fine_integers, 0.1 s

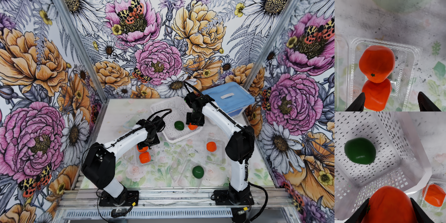R 372 -110 158, 17 1 -99, -12 -99 -3, 54. L 267 169 108, 21 16 -96, 37 -93 -7, 74. Camera -133 58 886, 64 -1 -77, -1 -100 1
37238,-11039,15797,-31094,1899,-2580,5384,26651,16864,10812,-29487,-5517,-3584,7435

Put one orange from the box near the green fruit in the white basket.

40581,-7573,16070,-30216,185,-4028,2176,25850,18214,11094,-28970,-5383,-3687,7308
